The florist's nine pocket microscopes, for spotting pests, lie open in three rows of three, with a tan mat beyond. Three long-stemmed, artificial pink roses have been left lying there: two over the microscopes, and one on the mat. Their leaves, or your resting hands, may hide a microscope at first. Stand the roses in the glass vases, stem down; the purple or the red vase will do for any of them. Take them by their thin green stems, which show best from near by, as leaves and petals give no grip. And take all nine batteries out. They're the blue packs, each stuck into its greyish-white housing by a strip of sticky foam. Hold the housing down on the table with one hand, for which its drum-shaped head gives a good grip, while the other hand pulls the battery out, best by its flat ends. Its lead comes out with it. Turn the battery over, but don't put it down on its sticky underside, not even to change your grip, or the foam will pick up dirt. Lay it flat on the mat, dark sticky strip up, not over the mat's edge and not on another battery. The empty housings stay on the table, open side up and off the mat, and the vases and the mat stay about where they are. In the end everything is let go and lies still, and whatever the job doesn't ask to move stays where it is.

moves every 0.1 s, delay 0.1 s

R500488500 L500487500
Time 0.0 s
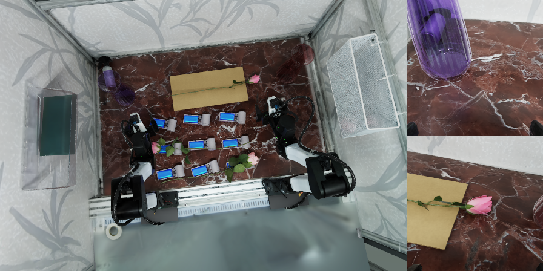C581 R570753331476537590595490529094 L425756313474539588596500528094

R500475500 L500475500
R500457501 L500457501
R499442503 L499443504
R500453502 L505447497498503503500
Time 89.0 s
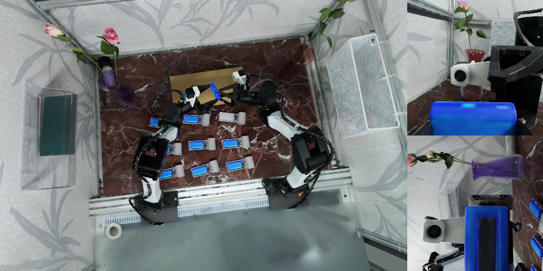C581 R512723329401504511503600492059 L509724331590484541540490409068

R492505507
R491504507
R492503507
R496504507
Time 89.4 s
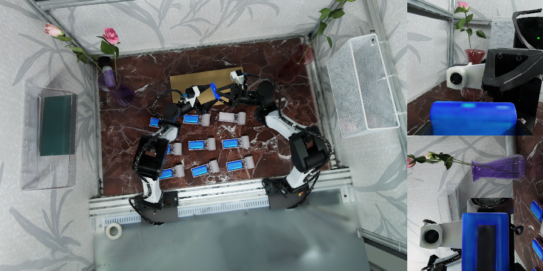C581 R510723330401504511503600492055 L509724331590484541540490409068

R499504506
R500505506
R500505505
R500505505500502500460
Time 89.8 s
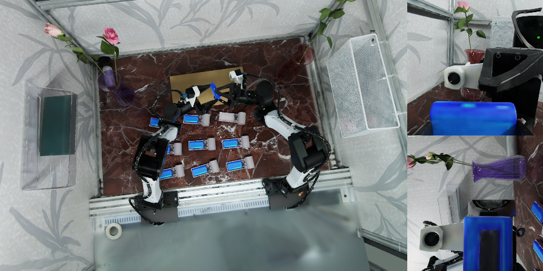C581 R509723330401504512503600492055 L509724331590484541540490409068

R500504504500502500460
R501500503501501500464 L500502501
R501500503501501500464
R501499503501501500464
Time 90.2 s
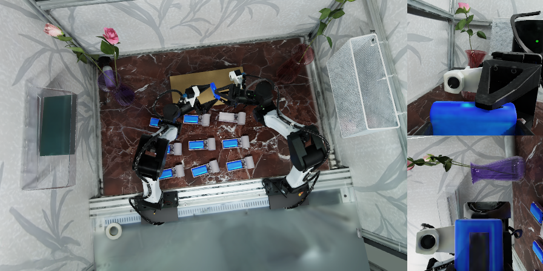C581 R509724331401504512503600491037 L509724331590484541540490409068

R501499503
R501499503
R501499502
R501499502
R500499502
R500499502
hold
R500499502
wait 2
L500500500500500500519
L500501500499500500519
L500500500499500500514
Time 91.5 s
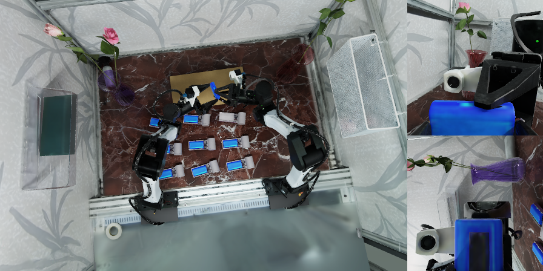C581 R509724332401504514503600492037 L509724331590484542540490409078

R500501495
R500501494499497500490
R500501493498497500490
R510505495500497496490 L487502493499499501500
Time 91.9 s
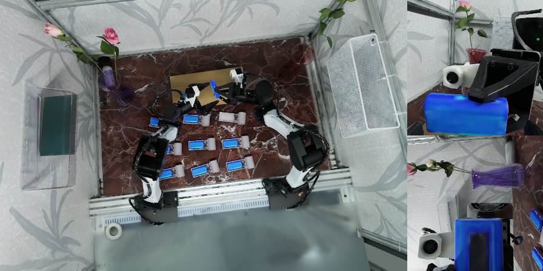C581 R509724333401504516503600493037 L509724331590485542541489409085

R519509496502498492490 L474505487497498502500
R525511496503498489490 L465507482496498503500
R525511499506499484490 L461506483493495507500
R521511499508498481490 L463507485489492510500
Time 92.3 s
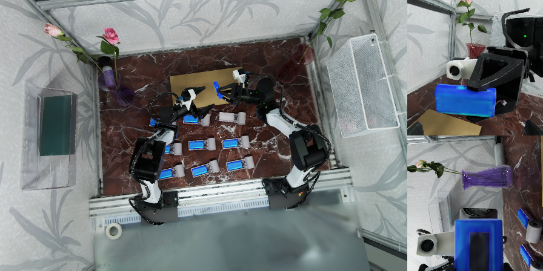C581 R513729334402512516511599493037 L503726328589489544542486410085

R516513499510497478490 L471509484486491512500
R515515501510498476490 L475514486483490514500
R517518501510499474490 L476523490480489515500
R519520502510500474490 L475531492477487516500
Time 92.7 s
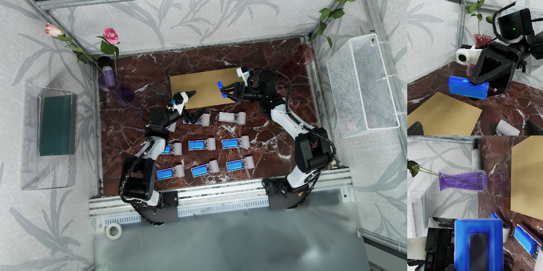C581 R517733336405527516528596501037 L496723323587499549548483414085

R521520502510500474490 L474535492476487517500
R521520503510500473490 L474536490475487517500
R521520504509500473490 L474535490476487517500
R521521505509500473490 L475529490478486517500
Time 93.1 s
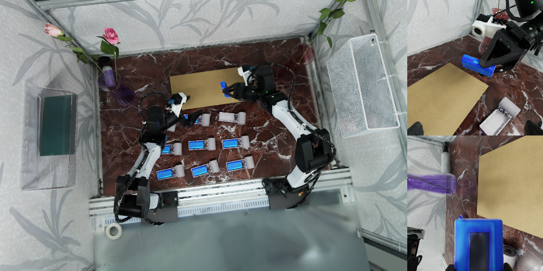C581 R522739338416550521553584512037 L490728319579524557561473426085

R521524505508500473490 L476525491479486517500
R521528504507501473490 L478523491480487517500
R520530504507501473490 L480523490480487517500
R518530504507500473490 L482524488480488517500
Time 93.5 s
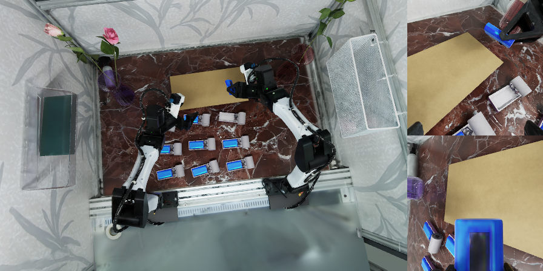C581 R528744342431566530572566520037 L484733317566546559574470440085

R517529504507500473490 L485525485480488517500
R517526506508501473490 L485523486480488517500
R518525507508501473490 L486523486481488517500
R519525508508501473490 L486523487480487516500
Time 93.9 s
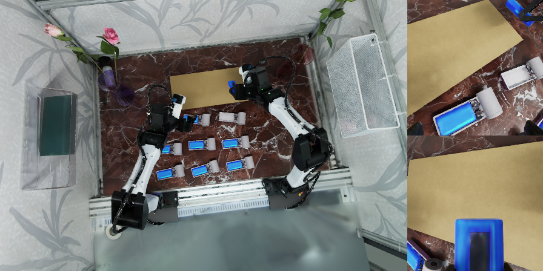C581 R533752344450578536586544525037 L481739314552566554584472453085

R520527509508501473490 L488528486479487516500
R521529509508502473490 L488532486478486517500
R519530508507502477490 L489533486479487515500
R516528507506501482490 L489529488482489513500
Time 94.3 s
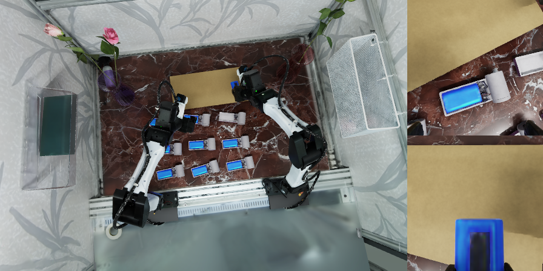C581 R537760347470585543594520527037 L480743310537581546591478466085

R514525505505501486490 L489523490486490511500
R512523502503501489490 L490518492489492509500
R510522499502501491490 L492516494491493507500
R506518497501501493490 L494513496493495506500
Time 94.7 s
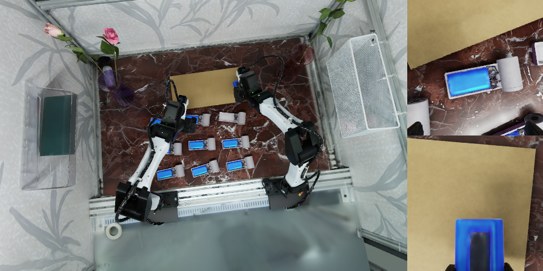C581 R541765350481586548596506528037 L479747308526588539595483475085

R505516495500501495490 L495514496492495506500
R503516495499501496490 L496514495492495506500
R503517494499501497490 L496515495491495507500
R503519493498501497490 L495517493490494508500
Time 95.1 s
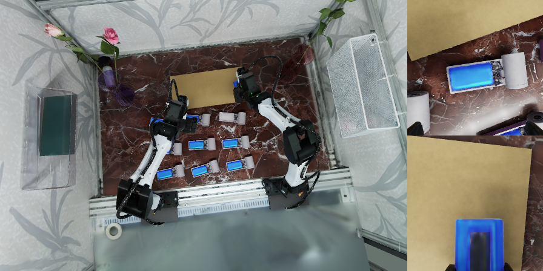C581 R542768351484585550596502528037 L479749307522591535597485479085

R503520493498500497490 L494517493490494508500
R503517493498500497490 L494515494491495507500
R503513493 L493512495493496505500
R503511492 L494509497495497504500
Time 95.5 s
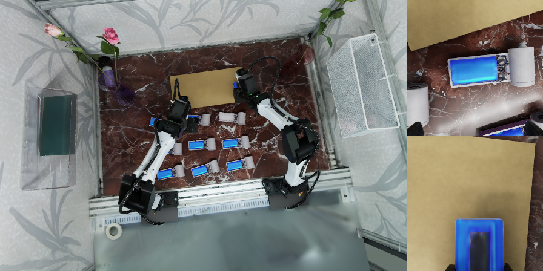C581 R542771351485585550596501528037 L479751306516594530598488484086

R502510493 L495508497496498503500
R503510492 L495508498497498503500
R503510492498501498490 L496508498497499503500
R502509493 L496507498498499503500
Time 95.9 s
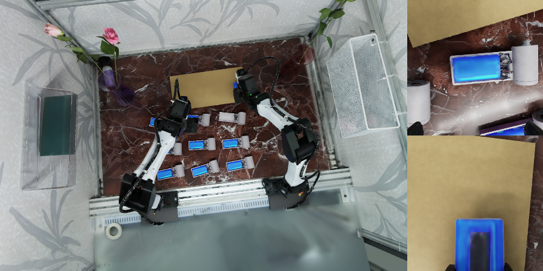C581 R542771351485585550596500528037 L478752305515595528598489485086

R501505496 L497505499
R500502498 L499501499
L500501500
hold
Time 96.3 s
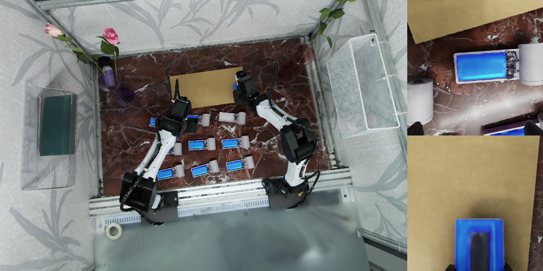C581 R542773349487586549596499528037 L477753305512595527599491486086

hold
hold
hold
hold
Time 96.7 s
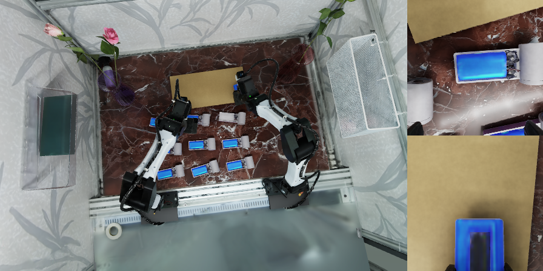C581 R543773349487586549596499528037 L477754305512596527599492486086

R500499500500500500514 L501502500499499500500
R500499500500500500514 L503504500498499501500
R500495500500500500513 L504505500497498501500
R500492500 L504505500497498502500
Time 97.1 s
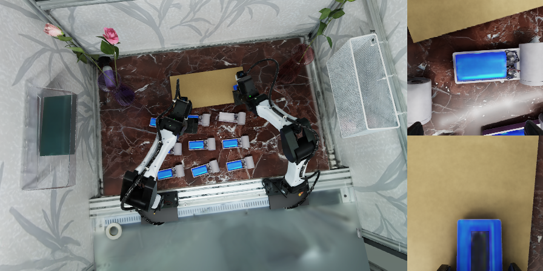C581 R542773349487586549596499527049 L478755305512596526599492486086

R500479498 L502504500497498502500
R501467497 L502505500497498502500
R496453495502495503500 L501505499497498502500
R491440494505490505500 L501505499497498503500
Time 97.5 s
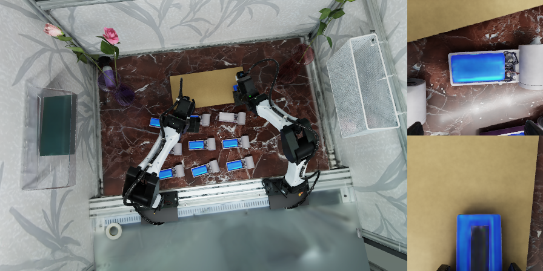C581 R543772348487587548596499527050 L479756306510597524599493488086

R489442493506488506500 L501504498497498502500
R484455487505483508505 L501503499497498502500
R481469480505478508505 L501504499497497502500
R478483474505475509506 L502505499497497503500
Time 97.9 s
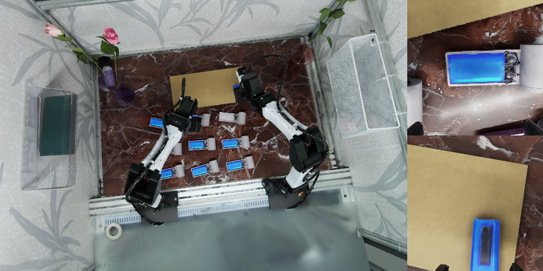C581 R540757347478582553593502536053 L480758306508597521599495490086

R475487473506473510500 L502506498496497503500
R471487476509472512506 L501507498496498503500
R468484478511472513500 L501506498496497503500
R467483478512471514506 L501506498496497503500
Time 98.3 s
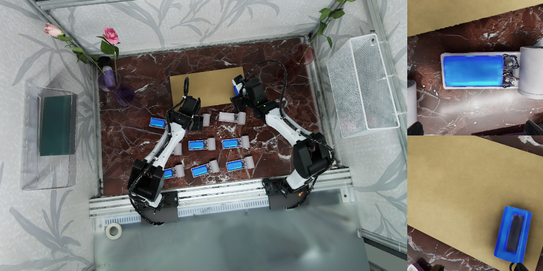C581 R536758339462579548583508555060 L482759306505598519600496492086

R467481479513471514500 L501506498496497503500
R467480479513471515506 L500504497497498503500
R468480477513471515500 L498503497498499502500
R467481476513471515506 L497501497
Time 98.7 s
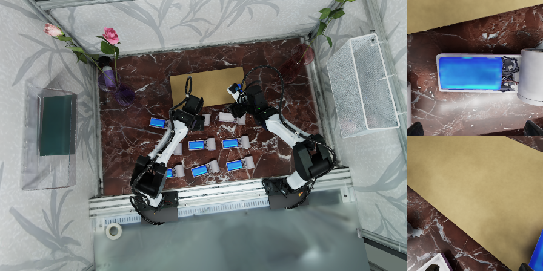C581 R528759332443571542567511573067 L483761306503599517600498493086

R467482475513471515500 L497500498
R466485474513471515505 L497501498
R467491473512471515500 L497501498
R467499472511471514500 L497500498
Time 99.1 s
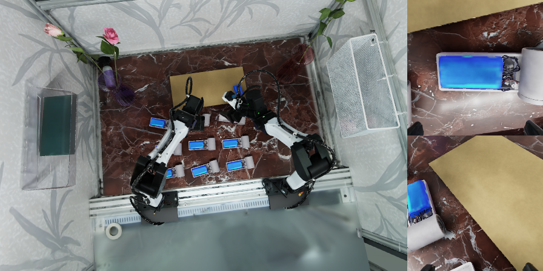C581 R520757326426559533547509588074 L483761306503599516600499494086

R470506473509473512500 L498500498
R475506476507478510500 L498500499
R479503480507481509500
R483502484506484508500
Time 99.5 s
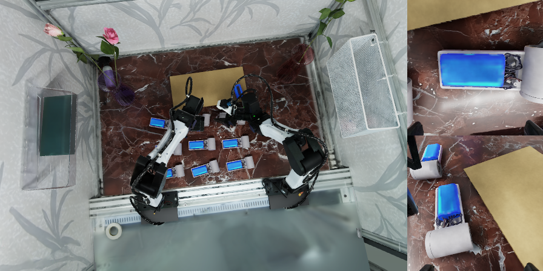C581 R513760321417551521528507596075 L482761306502599516600499494086

R485503486505486507500
R488504486503488505500
R489503487503490505500
R490502489502490504500
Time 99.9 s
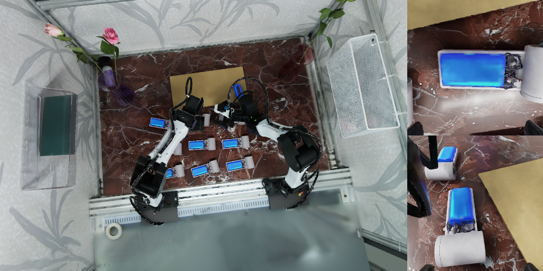C581 R508762317412545514518503598075 L482761306502599516600499494086

R491503489502491504500
R492504489501491504500
R492502490501492504500
R494500492501493503500
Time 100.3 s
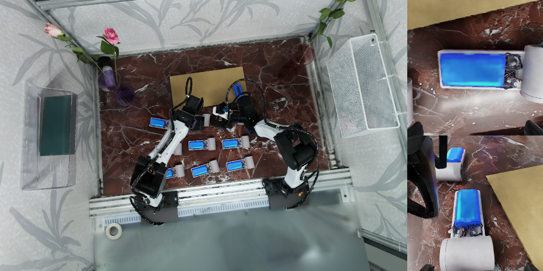C581 R506764316411543511513502599075 L482761306502599516600499494086

R496499493501494503500
R497498494501494502500
R497499494500495502500
R498500494500495502500
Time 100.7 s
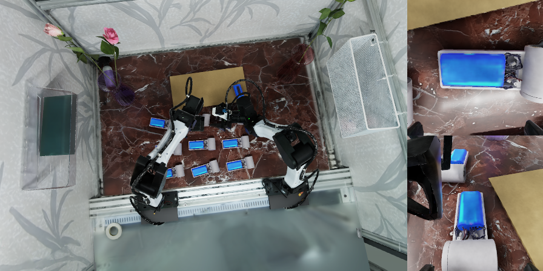C581 R505764315410542510512501599075 L482761306502599516600499494086

R498500495499495502500
R498499495499496501500
R498499498
R499498500
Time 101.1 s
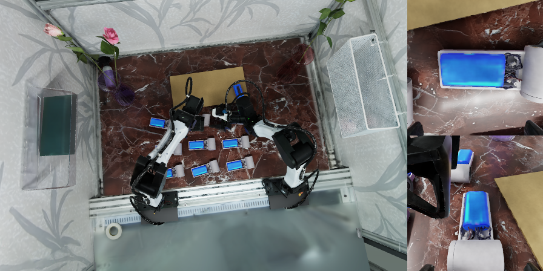C581 R505764314409541507508501600075 L482761306502599516600499494086

hold
hold
hold
hold
